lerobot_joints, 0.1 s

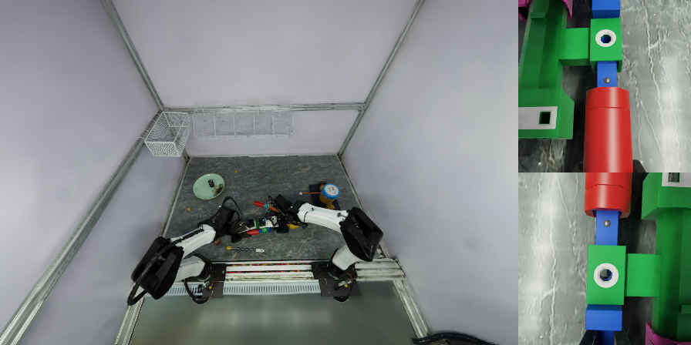R joints 46 93 53 -34 -20 -49, 185 -27 43, -6 43 -90, 99 13 -1, 12. L joints -29 72 23 -11 34 45, 169 101 32, 7 -69 -72, -99 -12 2, 25. Camera -108 38 889, 62 0 -78, -2 -100 -1
{"right_j1.pos": 46.0, "right_j2.pos": 93.3, "right_j3.pos": 53.4, "right_j4.pos": -34.3, "right_j5.pos": -20.1, "right_j6.pos": -48.8, "right_grip.pos": 13, "left_j1.pos": -28.6, "left_j2.pos": 71.7, "left_j3.pos": 22.7, "left_j4.pos": -11.2, "left_j5.pos": 33.7, "left_j6.pos": 45.0, "left_grip.pos": 26}

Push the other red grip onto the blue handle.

{"right_j1.pos": 45.9, "right_j2.pos": 92.5, "right_j3.pos": 53.0, "right_j4.pos": -31.9, "right_j5.pos": -20.3, "right_j6.pos": -48.3, "right_grip.pos": 0, "left_j1.pos": -28.9, "left_j2.pos": 72.8, "left_j3.pos": 22.7, "left_j4.pos": -6.3, "left_j5.pos": 35.6, "left_j6.pos": 44.1, "left_grip.pos": 0}
